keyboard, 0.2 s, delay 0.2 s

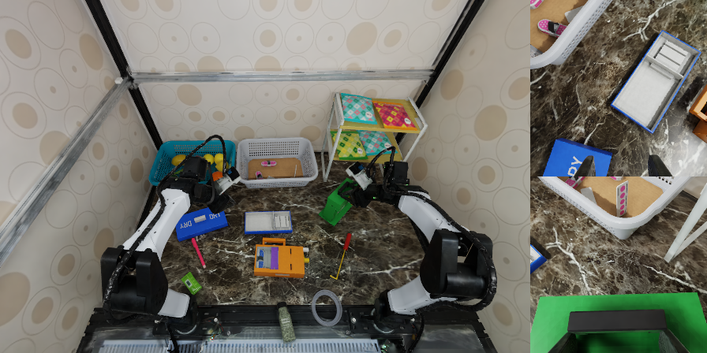R 312 711 521, -53 65 55, 71 -2 70, 60. L -123 686 462, 51 78 37, 59 -1 -81, 37. Camera 875, 0 77 64, 100 0 0

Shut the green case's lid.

R> z17
